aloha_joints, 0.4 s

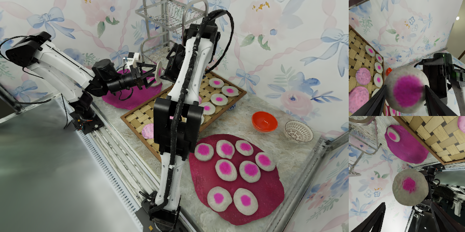R joints 32 116 128 -77 -50 92, 307 36 299, -17 79 -58, -79 -46 -40, 81. L joints -46 68 20 59 -19 -63, 291 84 259, 88 -44 16, -31 -28 91, 67. Camera -20 -375 672, 41 46 -79, 74 -67 0
[-0.798, 1.195, 0.352, 1.036, -0.340, -1.094, 0.73, 0.555, 2.016, 2.237, -1.343, -0.869, 1.605, 0.88]

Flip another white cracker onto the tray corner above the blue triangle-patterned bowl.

[-0.798, 1.195, 0.352, 1.035, -0.340, -1.094, 0.58, 0.568, 2.080, 2.270, -1.364, -0.911, 1.573, 1.00]
